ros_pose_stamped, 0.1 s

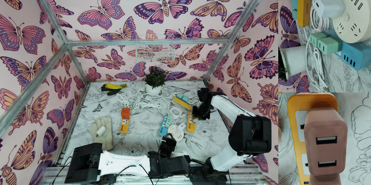R 307 -319 79, -1 0 -100, -38 -92 0, 27. L 142 -82 150, 79 -35 -51, -47 20 -86, 79. Camera -50 70 802, 64 0 -77, -1 -100 -1
right_pose: {position: {x: 0.3065, y: -0.3194, z: 0.0795}, orientation: {x: -0.981, y: 0.196, z: 0.006, w: 0.000}}
right_gripper: {position: 0.0266}
left_pose: {position: {x: 0.1417, y: -0.0823, z: 0.1495}, orientation: {x: -0.477, y: 0.725, z: -0.418, w: 0.270}}
left_gripper: {position: 0.0786}

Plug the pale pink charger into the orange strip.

right_pose: {position: {x: 0.3074, y: -0.3185, z: 0.0734}, orientation: {x: -0.981, y: 0.196, z: 0.004, w: 0.002}}
right_gripper: {position: 0.0000}
left_gripper: {position: 0.0796}
